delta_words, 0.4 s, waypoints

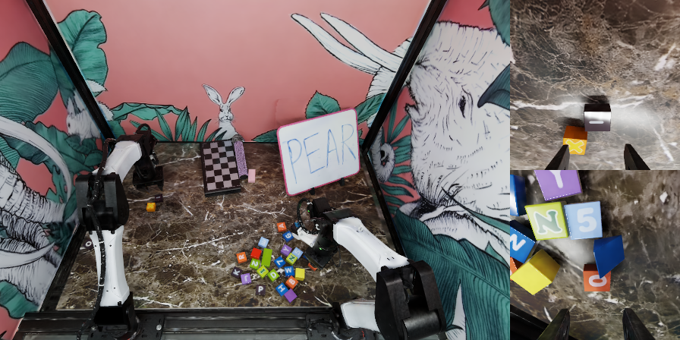R 219 844 322, 0 100 -1, 70 1 71, 45. L -358 844 582, 0 100 -1, 97 0 22, 46. Camera 910, 2 78 63, 100 -2 0

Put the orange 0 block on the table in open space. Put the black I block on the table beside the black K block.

R right 3 down 41 near 2 ccw 1 open 1 L right 3 down 41 near 6 ccw 1 close 1
